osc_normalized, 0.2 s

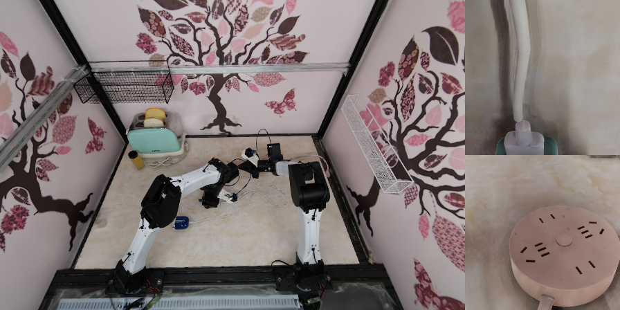R 461 -95 82, 21 92 -34, 97 -22 0, 0. L 312 60 30, 2 33 -94, -100 6 -1, 56. Camera -123 -56 869, 64 0 -77, -2 -100 -1

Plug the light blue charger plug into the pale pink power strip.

[0.000, 0.000, 0.000, 0.000, 0.000, 0.000, 1.00, -0.002, 0.000, -0.003, 0.000, 0.000, 0.000, -0.25]
